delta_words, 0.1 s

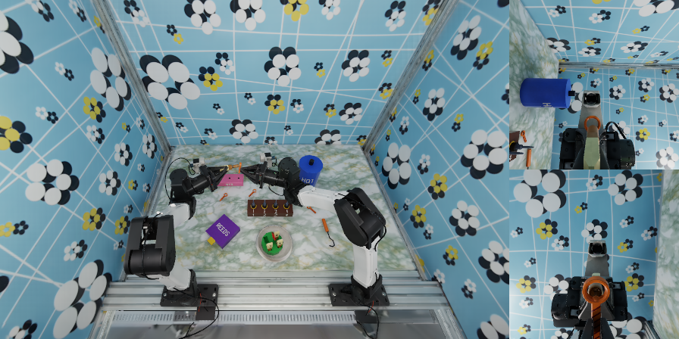R -49 644 512, -96 -1 29, -2 100 -1, 6. L -122 644 517, 80 0 61, -1 -100 2, 8. Camera 884, 0 78 62, 100 1 0

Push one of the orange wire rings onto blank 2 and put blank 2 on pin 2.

R close 6 L left 6 away 1 ccw 1 close 8
